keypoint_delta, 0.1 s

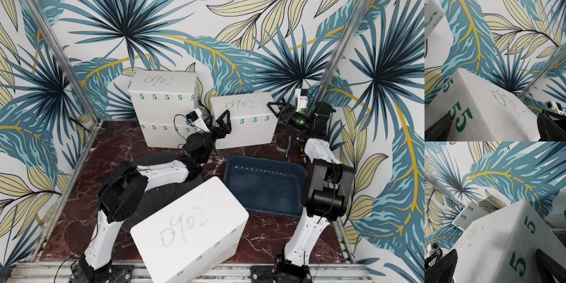R 253 582 651, -73 3 68, 49 71 50, 94. L 33 581 602, 35 -25 90, 61 -67 -42, 94. Camera 877, 1 78 63, 100 -2 0

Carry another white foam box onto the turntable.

R472472472484499454463494478 L509462454520501480534502496
